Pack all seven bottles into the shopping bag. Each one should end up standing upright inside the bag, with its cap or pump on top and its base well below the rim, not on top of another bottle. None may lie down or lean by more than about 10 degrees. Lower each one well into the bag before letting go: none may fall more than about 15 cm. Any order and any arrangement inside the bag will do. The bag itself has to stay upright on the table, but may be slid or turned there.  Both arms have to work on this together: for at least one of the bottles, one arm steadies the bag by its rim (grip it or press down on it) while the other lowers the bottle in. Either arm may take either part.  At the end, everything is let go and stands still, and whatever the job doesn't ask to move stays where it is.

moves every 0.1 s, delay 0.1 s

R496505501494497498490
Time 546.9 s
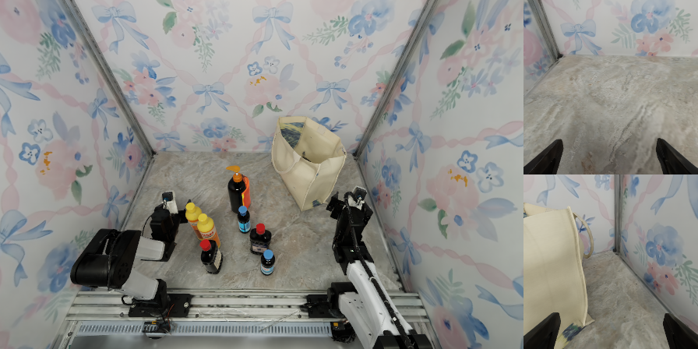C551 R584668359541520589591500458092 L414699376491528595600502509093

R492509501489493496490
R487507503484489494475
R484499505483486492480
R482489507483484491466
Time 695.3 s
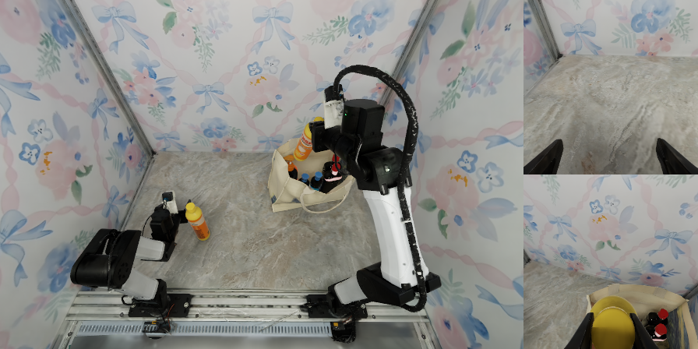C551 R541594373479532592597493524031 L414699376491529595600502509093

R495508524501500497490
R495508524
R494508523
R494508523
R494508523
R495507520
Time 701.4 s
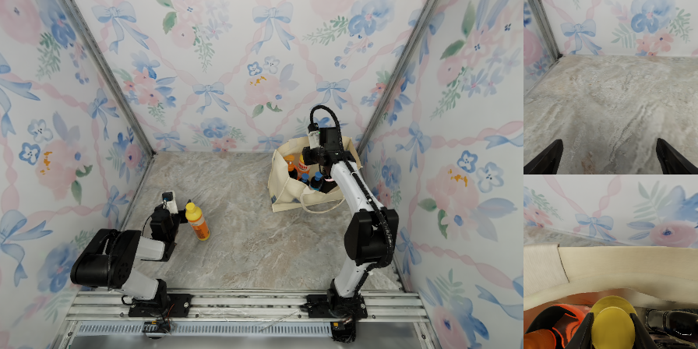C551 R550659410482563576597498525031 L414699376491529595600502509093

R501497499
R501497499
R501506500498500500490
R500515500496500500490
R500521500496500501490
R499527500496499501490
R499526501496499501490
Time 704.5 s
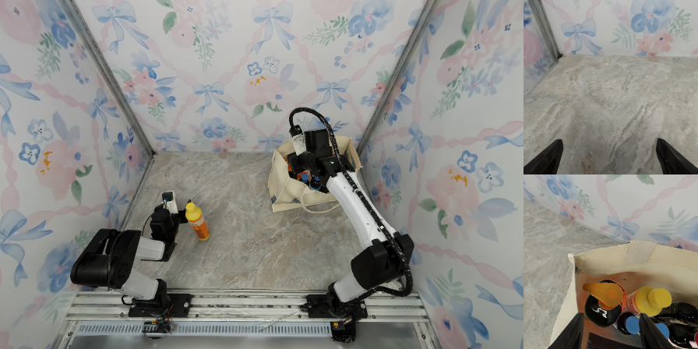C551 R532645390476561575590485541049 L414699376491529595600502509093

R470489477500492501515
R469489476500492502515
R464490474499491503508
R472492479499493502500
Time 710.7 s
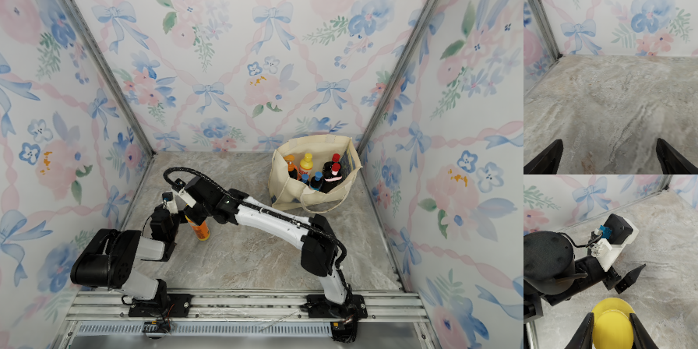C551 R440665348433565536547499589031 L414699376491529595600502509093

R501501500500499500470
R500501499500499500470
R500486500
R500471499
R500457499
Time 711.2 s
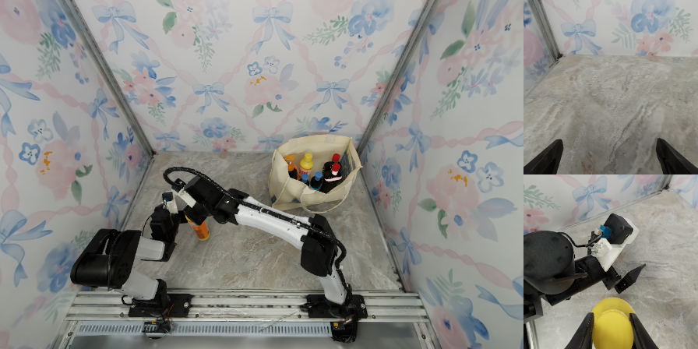C551 R440665348434566535546499589031 L414699376491529595600502509093

R501443499
R501444500503500505490
R501449500504500508490
R501462500504500508490
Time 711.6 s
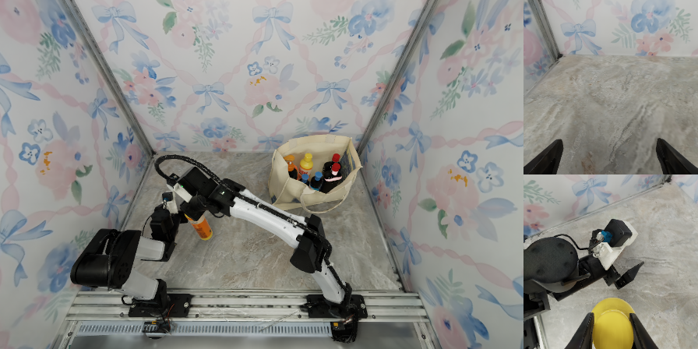C551 R440659348438571533546498589031 L414699376491529595600502509093

R501470500503500507490
R499468501504501508490
R496466502505501510490
R495465503505500510490
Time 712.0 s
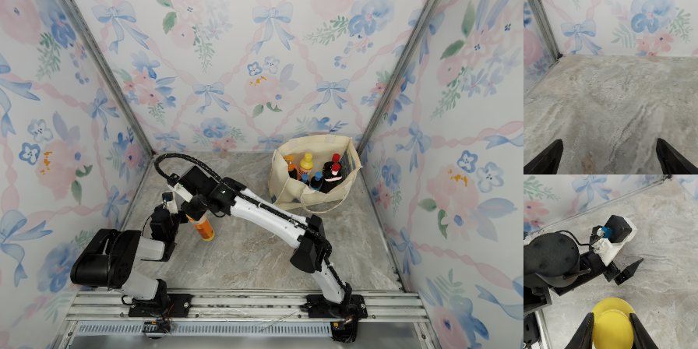C551 R441659347440573532546498589031 L414699376491529595600502509093

R496466503505501510490
R496469502504500509490
R498476501503500507490
R501482500502500505490
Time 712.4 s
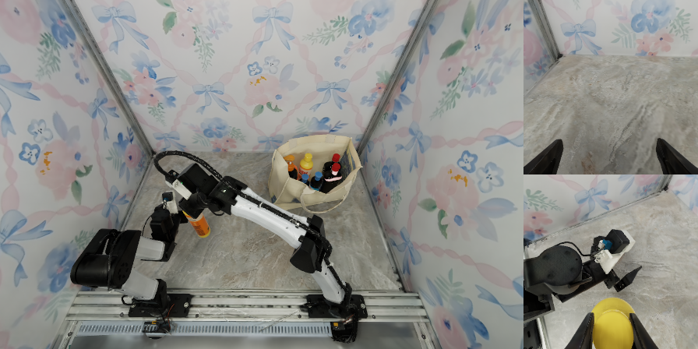C551 R440655348436569534546498589031 L414699376491529595600502509093

R502486499501500503490
R502490499
R501495500
hold
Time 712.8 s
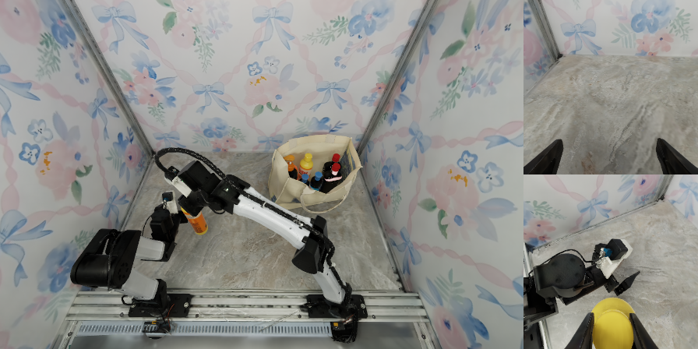C551 R440651348434566535546498589031 L414699376491529595600502509093

R500503499
R500504499
R500504500
R511502499499502498490
R521501497498503496490
R534496495497504495490
R544494495496506494490
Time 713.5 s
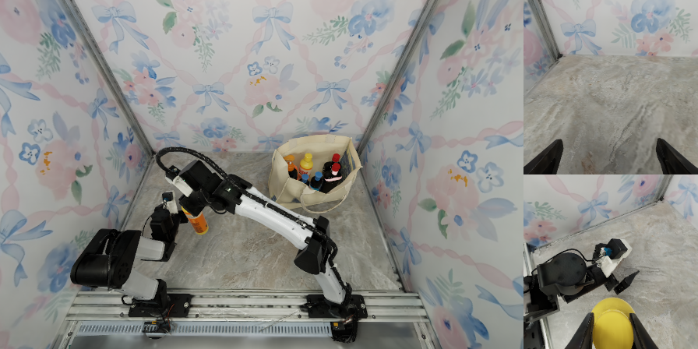C551 R442649347434566536546498589031 L414699376491529595600502509093

R547495496495506493490
R549498497495507492490
R548502497495507492490
R548507496494507491490
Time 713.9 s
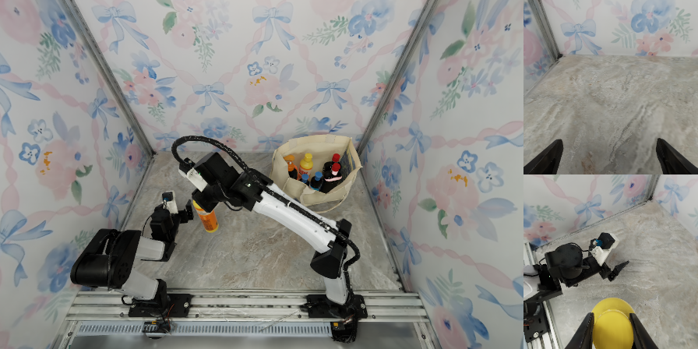C551 R455640346435566538550499587031 L414699376491529595600502509093

R537513496494506491490
R536512497495506491490
R538511497495507492490
R543510497495507492490
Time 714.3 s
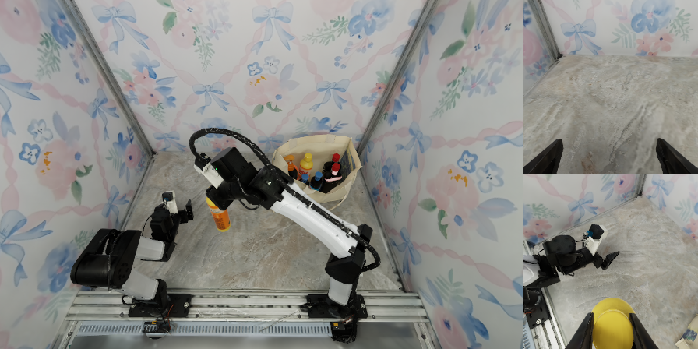C551 R466635345438567541554499584031 L414699376491529595600502509093

R537511498495507492490
R537508498495507493490
R537509498495507493490
R542510497494508492490
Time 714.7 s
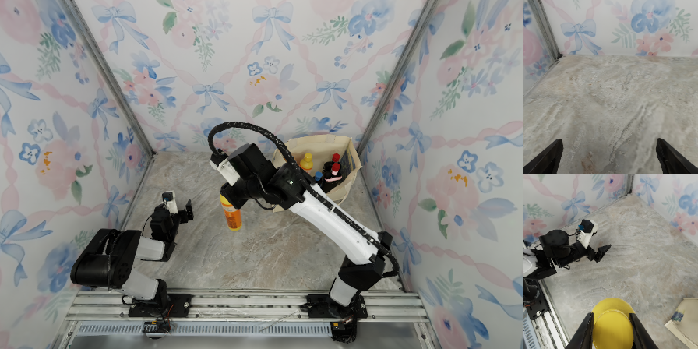C551 R477630344440567544559500581031 L414699376491529595600502509093

R534514497494506492490
R535513497495507492490
R535513497495507493490
R540513499494508492490
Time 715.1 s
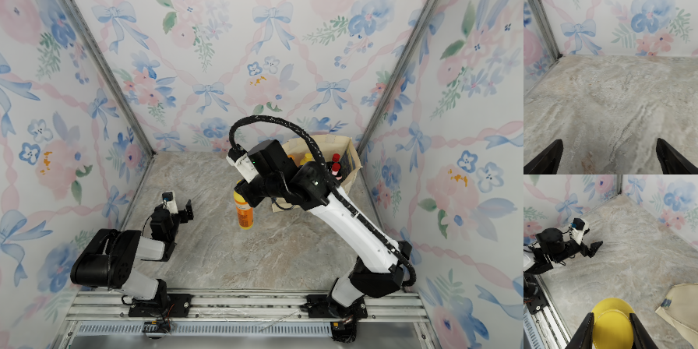C551 R489624342442566548563500578030 L414699376491529595600502509093

R531516500494507492490
R532513500495508493490
R532510500495508494490
R537506501496509495490
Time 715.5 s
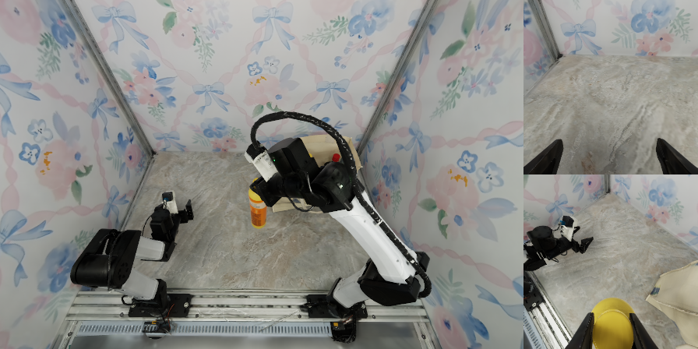C551 R500621341445566552568499573030 L414699376491529595600502509093

R529510502495507495490
R529507500496508496490
R529505501497508496490
R534501502497510497490
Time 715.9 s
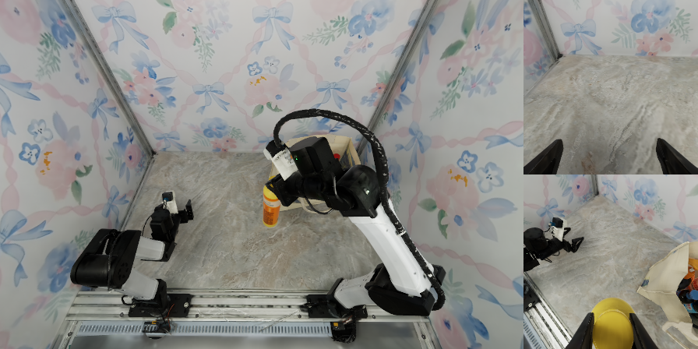C551 R511617340449564557574499567030 L414699376491529595600502509093

R526504503497508497490
R526502503498508498490
R528502504498509498490
R533500506499511498490
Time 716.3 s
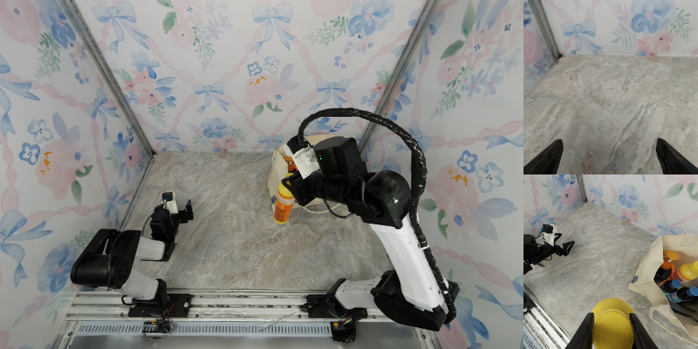C551 R521612339452561563580500560030 L414699376491529595600502509093

R524503506498509497490
R524501506499509498490
R526500507500511498490
R532498510500513499490
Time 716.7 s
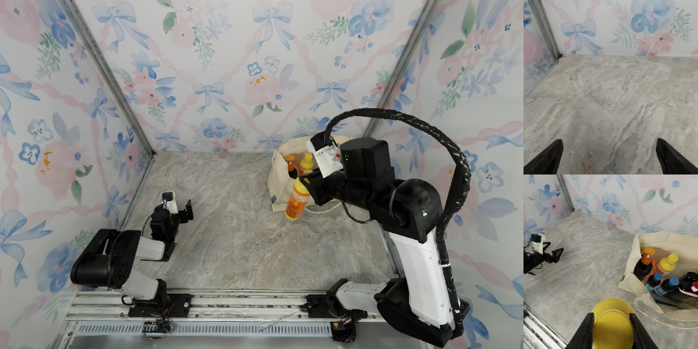C551 R532608338458557571586500551030 L414699376491529595600502509093

R523501510499510498490
R523499509501510499490
R524498509501511499490
R523500511501511499490
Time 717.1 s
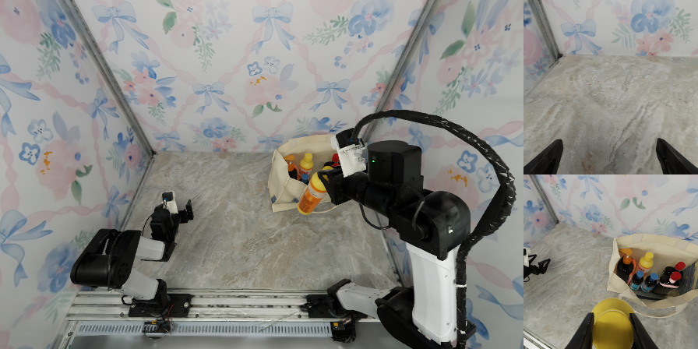C551 R543603336466551579592500539030 L414699376491529595600502509093

R528496511502513499490
R529493511504514500490
R521496513502511500490
R517497513502509499490
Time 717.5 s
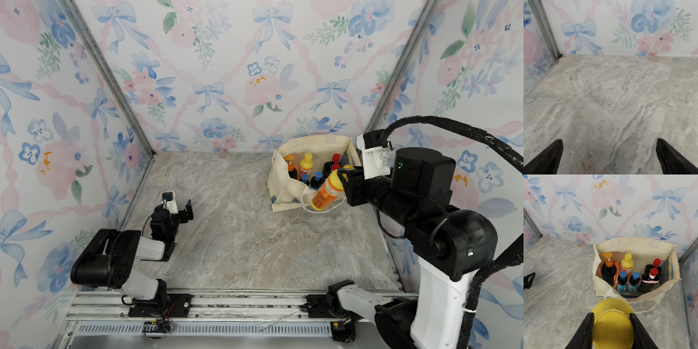C551 R554599334479545587597500523030 L414699376491529595600502509093

R514498515501508500490
R508501518500506499490 L511495502501504499495
R503503520499503499490 L522489503502507498495
R498504522 L532481505504511497487
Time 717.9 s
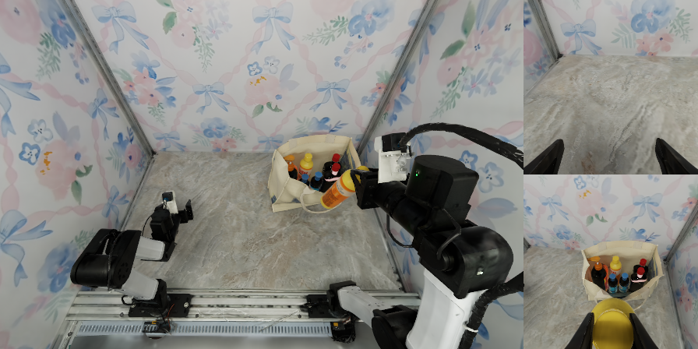C551 R559597331487541590599500514030 L414699376492529595600502508090

R497505524 L539472507506513497490
R496506525497500499490 L541468509508513496494
R496506525497500499490 L530477507505509497500
R497504520 L529478505504509497489
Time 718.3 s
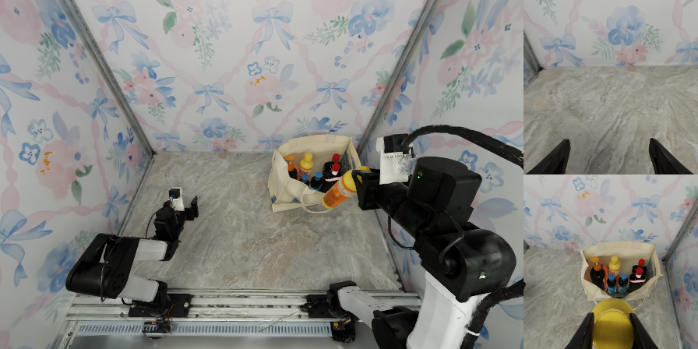C551 R560596331487541591599500514030 L425692378504523597600500496078

R498503519 L531476505504510496490
R499502513 L538469506506512496495
R500500505 L532473505506510496500
L531475504505510496490
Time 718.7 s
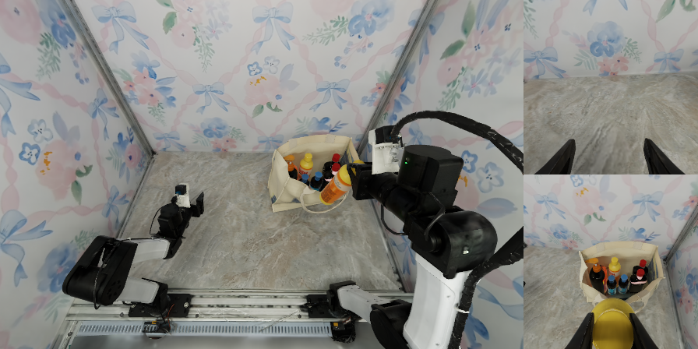C551 R559598338488543589599500514030 L434685379514518597599498487069

R501498494 L533474502504511496490
R501498494 L539467503506512496494
R501499494 L532470503505510496500
R500500496 L532472502505510496489
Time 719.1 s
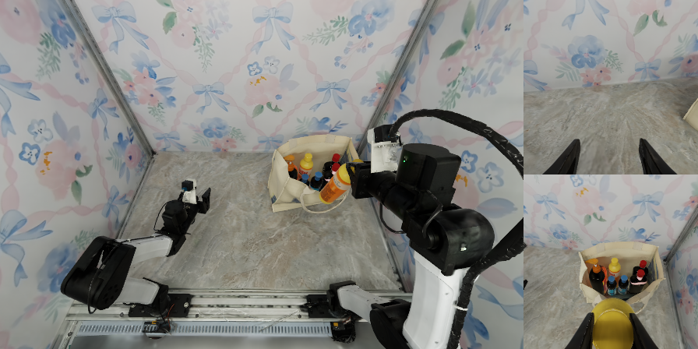C551 R559598338487543589599500514030 L444678380524512596597497476059

L533473501504511497489
R500502501 L539469500504513497494
R500503501 L532472500504510497500
R500502501 L532473499503510497489
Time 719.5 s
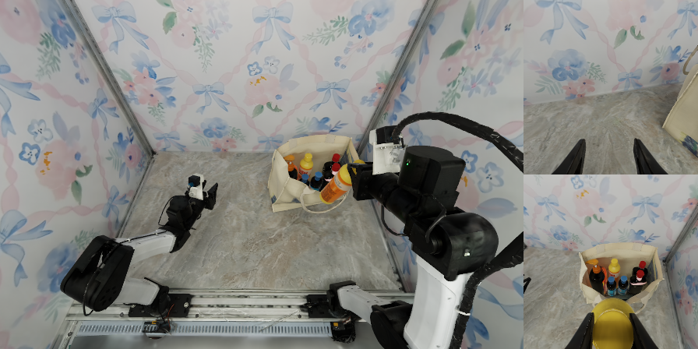C551 R559597337488542590599500514030 L454671381534507594594496467048

R500503501 L534473498503511497489
R500502501 L539468499504512496494
R500502501 L532472499503510497500
R500502501 L532475499502510497489
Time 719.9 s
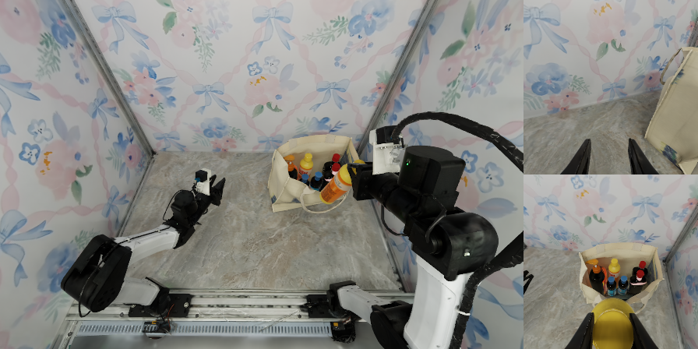C551 R559597337488542590599500514030 L464663381543502590590495457038

L534479499501511498489
L541476498501513498494
L534483498500511499500
L534484498500511499489
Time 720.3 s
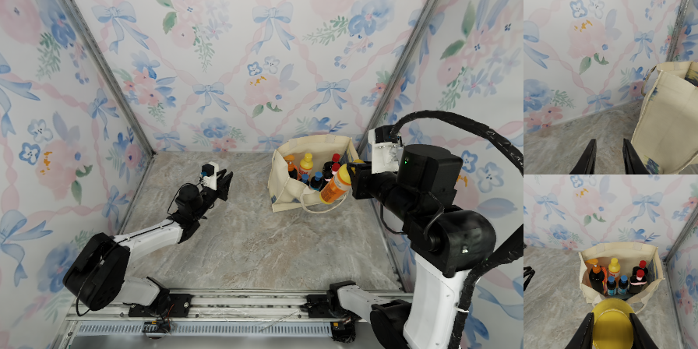C551 R559598337488543590599500514030 L473654381551497586586495449027

L535484498500511500489
L542480498500512500494
L534484497500510500500
L534485496500511500491
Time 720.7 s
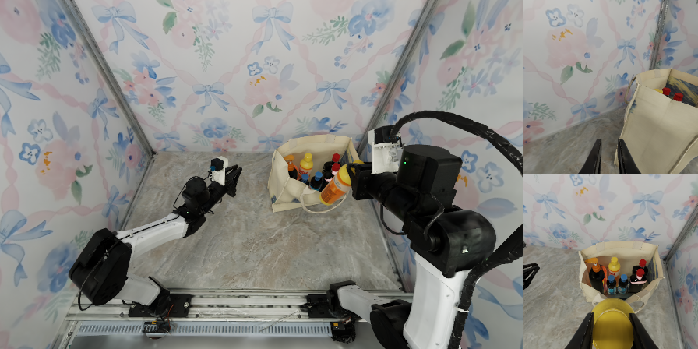C551 R559598337488543589599500514030 L483647380559494580580495440017

L536487497499511501491
L543483497499513501500
L535486496499510501500
L534487495499510501495
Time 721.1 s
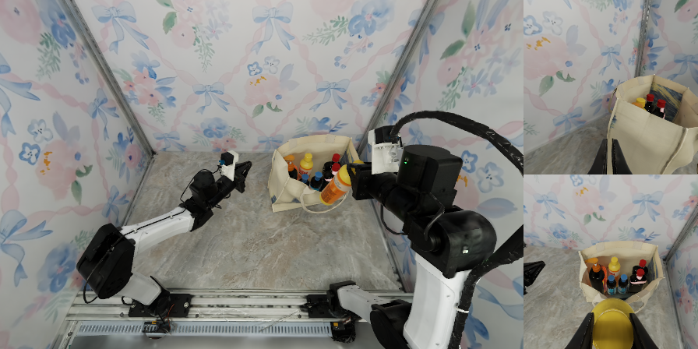C551 R559598337488543589599500514030 L493641380567492574574495433006

L536488495499510502495
L543484496500512502500
L535488496500510501500
L536493495499510503500
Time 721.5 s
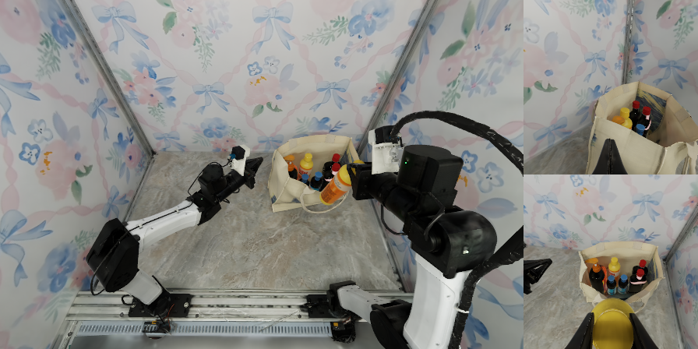C551 R559598337488543589599500514030 L504635379573491568567496426000

L540498495497510506500
L549498494497512507500
L551505493496513510500
L550516493494512513500
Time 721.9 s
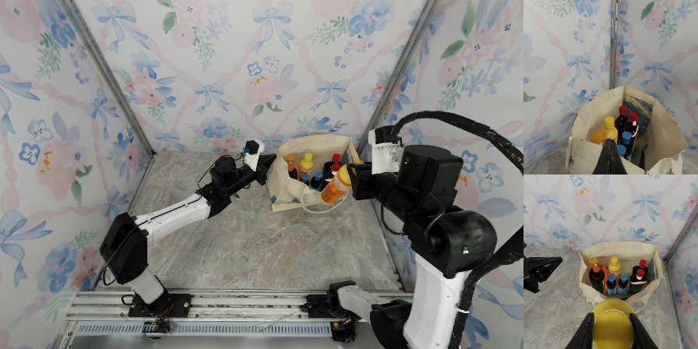C551 R559598337488543589599500514030 L516630378579493560560496420000

L536520495494508512500
L530531495493507514500
L525538495492506515500
L519531497494504512500
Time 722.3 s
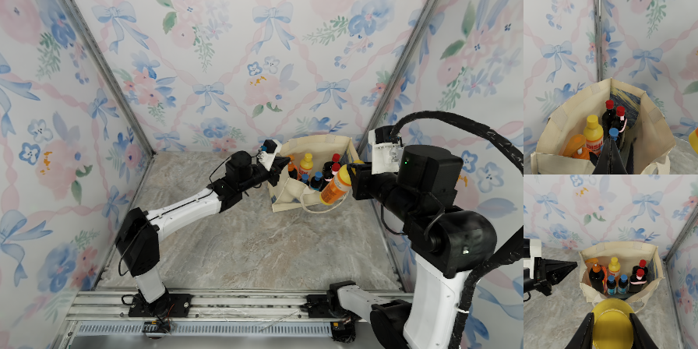C551 R559598337488543589599500514030 L526634377584503554554498416000

L516532497494504512500
L512531496495503512500
L510522497496502509500
L509522497497502508500
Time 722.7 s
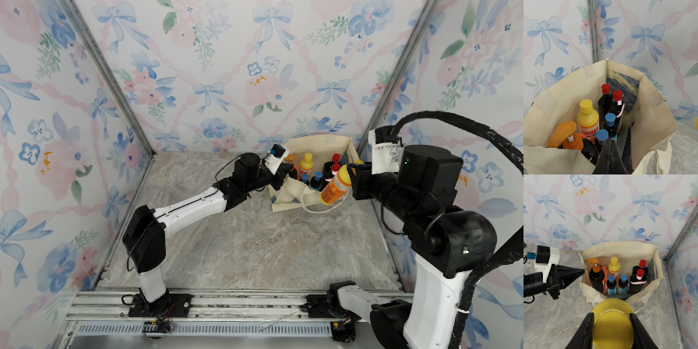C551 R559598337488543589599500514030 L530643376584516552553498415000

L508521497497502508500
L507517499498501507500
L506517499498501506500
L506514499498501505500
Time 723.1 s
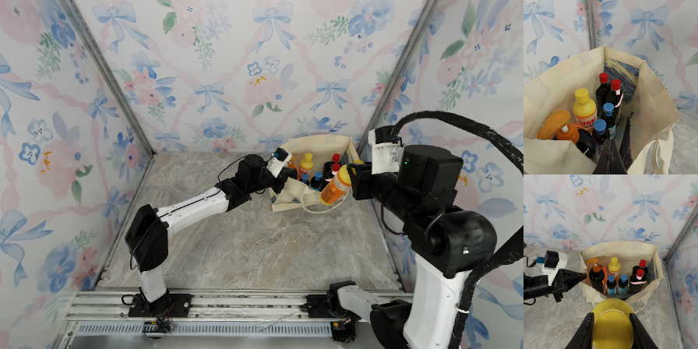C551 R559598337488543589599500514030 L530648376584522550552499414000

L506516499498501506500
L506517499497501506500
L506519498497501506500
L506522498497501507500
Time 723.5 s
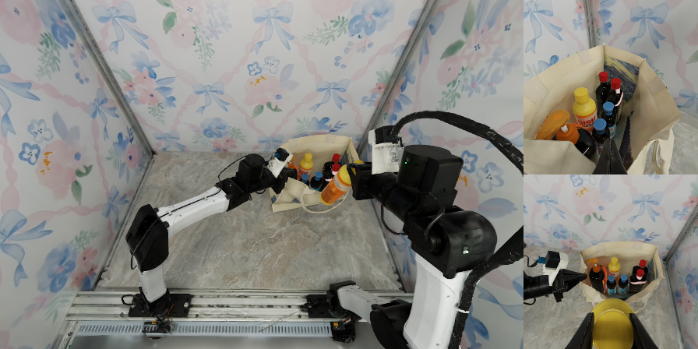C551 R559598337488543589599500514030 L531648376583523550552499414000

L507525498497501507500
L507525498496501507500
L506525498496501507500
L506525498496501507500
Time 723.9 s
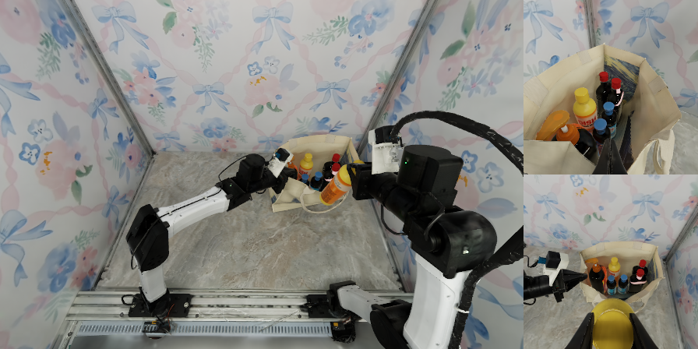C551 R559598337488543589599500514030 L531648376583523550552500414000

L506525498496501506500
L505525498496501506500
L506525498496501506500
L505524498496501506500
L503524498495501506500
L501524498495501506500
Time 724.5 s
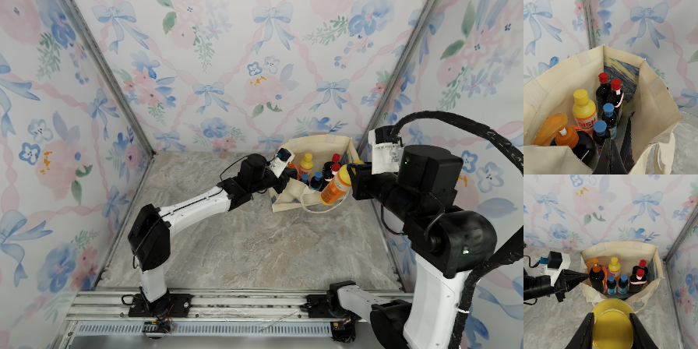C551 R559598337488543589599500514030 L532648376583523550552501414000

L500524498495501506500
L500524498495501506500
R500495513502500500490 L500524498495501506500
R501489526504500501490 L500524498495501506500
R503489540504501500490 L500524498495501506500
R506489549505501500490 L500524498494500506500
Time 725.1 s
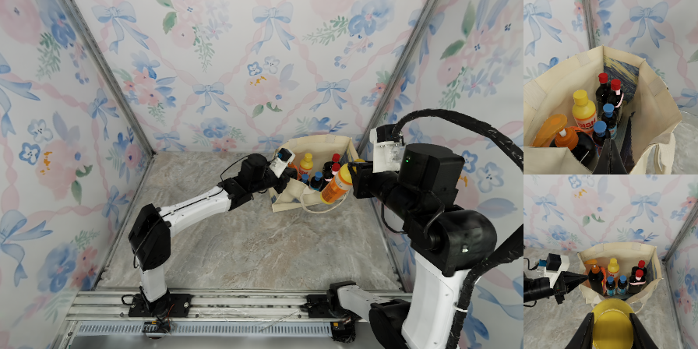C551 R560597338489542590599500512030 L532648376583523550551502414000

R502493540504500499490 L500524498494500506500
R502496538504499499490 L500524498494500505500
R502495535504498499490 L500524498495500505500
R504494538506498500490 L500524498495500505500
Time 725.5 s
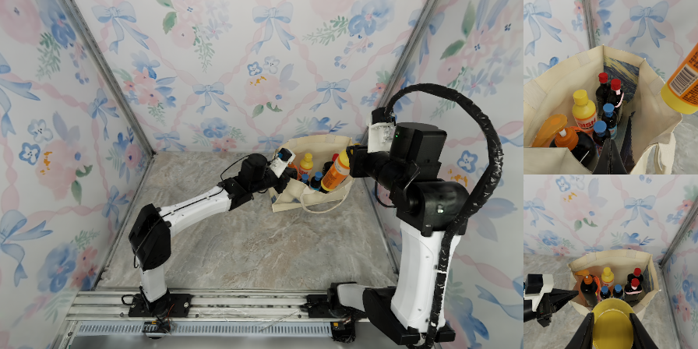C551 R562597351492543590600500509030 L532648376583523550552502414000

R505496547505498500490 L500524498495501505500
R504500553505497500490 L500524498495501505500
R504503554505497500490 L500524498495501505500
R503504548505497500490 L500524498495501505500
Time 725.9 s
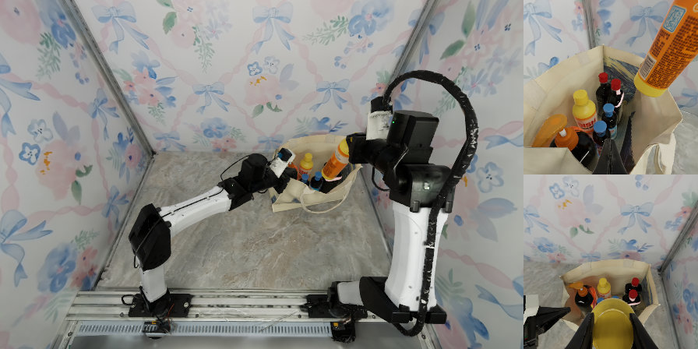C551 R565597363493541591600500508030 L532648376583523551552502414000

R504507546505497500490 L500524498494501505500
R504510546505496500490 L500524498494501505500
R505513547505496500490 L500524498495501505500
R505518547504496500490 L500524498495501505500
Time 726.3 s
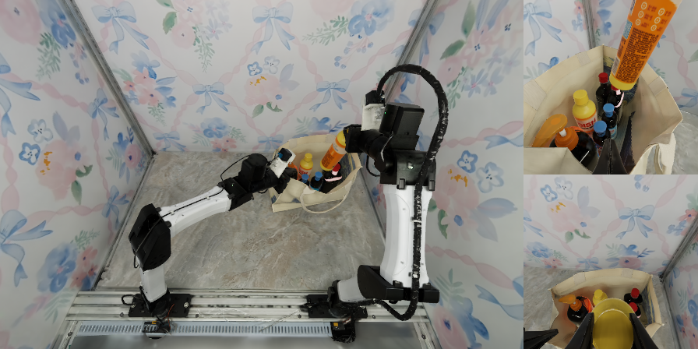C551 R567602376492540591600501508030 L532648376583523551552502414000

R504520546503496500490 L500524498494501505500
R501513533503497499490 L500524498495501505500
R500511528503497499490 L500524497495501505500
R500512525503497500490 L500524498495501505500
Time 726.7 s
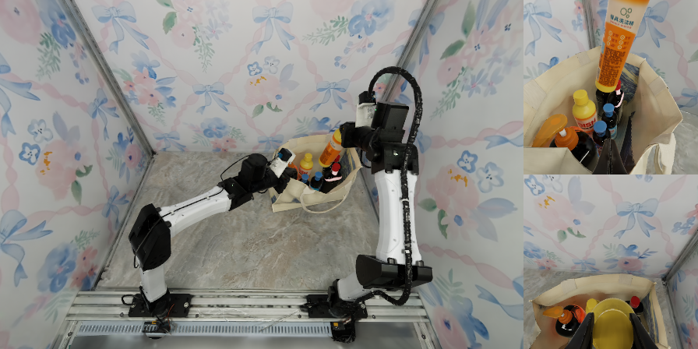C551 R569609388492541591600501509030 L532648376583523551552502414000

R500515525503497500490 L500524498494501505500
R501521527501497500490 L500524498495501505500
R500517521501497500490 L500524497495501505500
R500515519501497500490 L500524498495501505500
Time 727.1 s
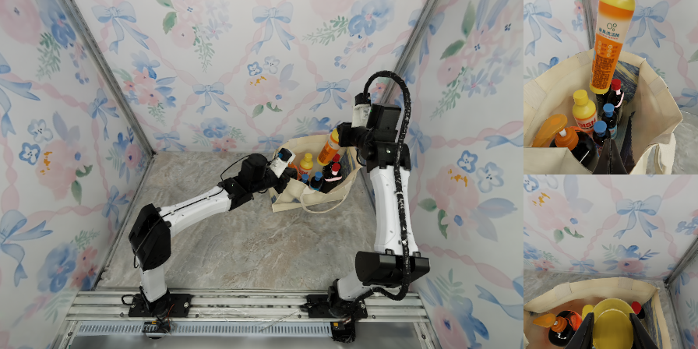C551 R570615394491542591600501509030 L532648376583523551552502414000

R499512515502497500490 L500524498495501505500
R498510514502497500490 L500524498495501505500
R498507512502497500490 L500524498495501505500
R498508511501497500490 L500524497495501505500
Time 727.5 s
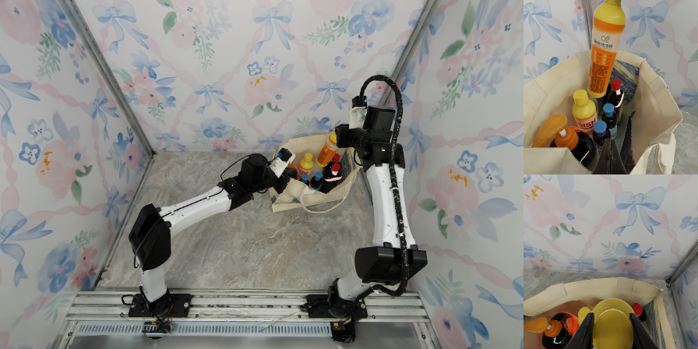C551 R570619397491542590600501510030 L532648376583523551552502414000

R498509509500497501490 L500524497495501505500
R498510509 L500524498495501505500
R498512509 L500524498494501505500
R498513509499498501490 L500524498495501505500
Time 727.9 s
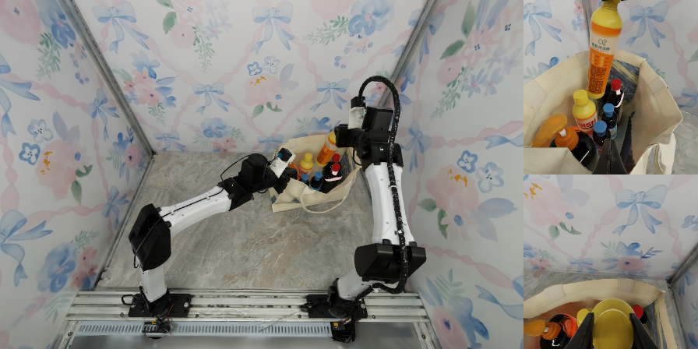C551 R570620398490543590599502510030 L532648376583523551552502414000

R498514509 L500524497495501505500
R498510507 L500524498495501505500
R498507506 L500524498495501505500
R498504505 L500524498495501505500
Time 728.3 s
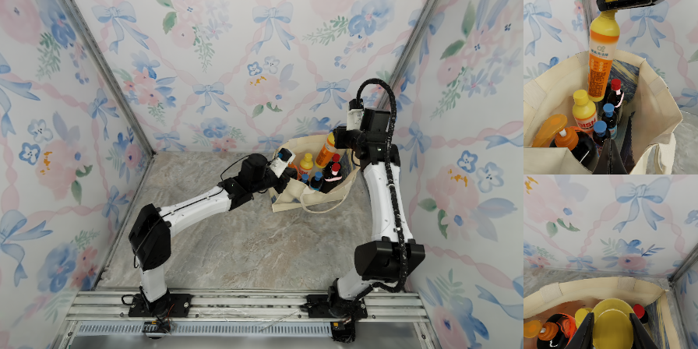C551 R570623400490544589599502510030 L532648376583523551552502414000

R498503505 L500524498495501505500
R498503504 L500524498494501505500
R498503504 L500524498494501505500
R498503504 L500524497495501505500
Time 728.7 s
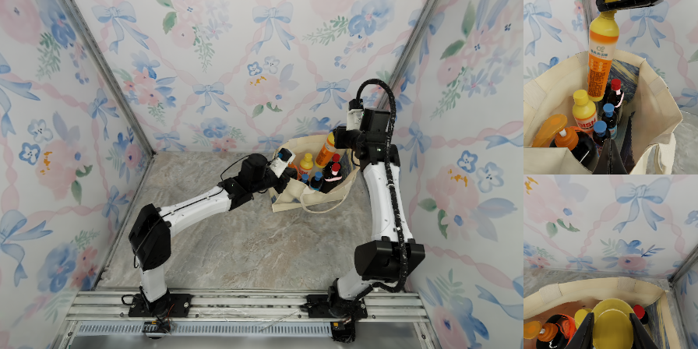C551 R570623400490544589599502510030 L532648376583523551552502414000

R498502503 L499524498495501505500
R499502501 L500524498495501505500
L500524497495501505500
L500524498495501505500
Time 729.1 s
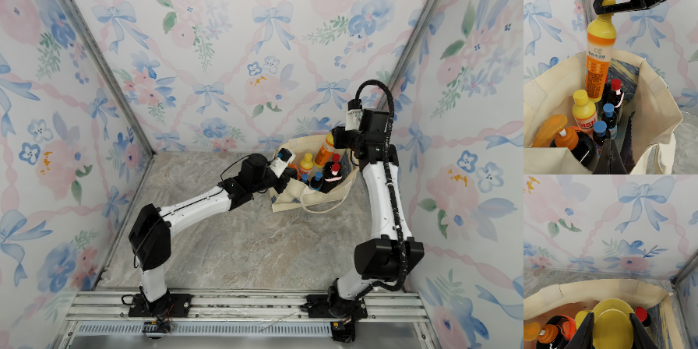C551 R570624401488543589599503512030 L532648376583523551552502414000

R500498499 L500524498495501505500
R500498499 L500524497494501505500
R500497499 L500524497495501505500
R499498503503497500490 L500524498495501505500
R498498508506495501490 L500524498495501505500
R499507510505495502490 L500524498495501505500
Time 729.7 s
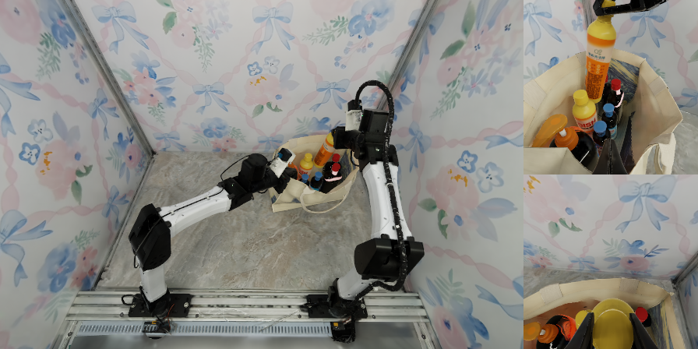C551 R570624401487543590599503513030 L532648376583523551552502414000

R500515510503496502490 L500524498494501505500
R500519509501497501490 L500524497494501505500
R499518509500498500490 L500524498495501505500
R498517510 L500524497495501505500
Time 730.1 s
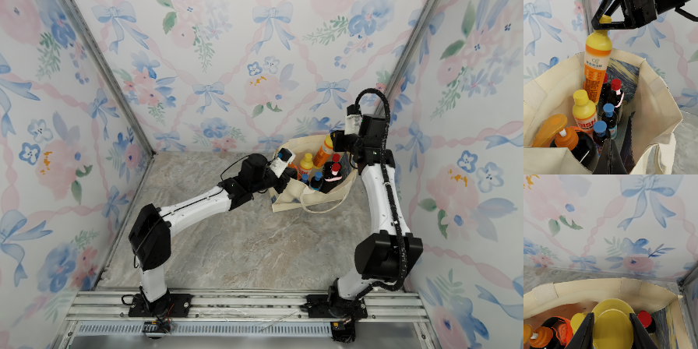C551 R571631404484542589599505515030 L532648376583523551552502414000

R498519510499499499490 L500524498495501505500
R498523510497500499490 L500524498494501505500
R497525510496500498490 L500524498494501505500
R497526509496501497490 L500524498495501505500
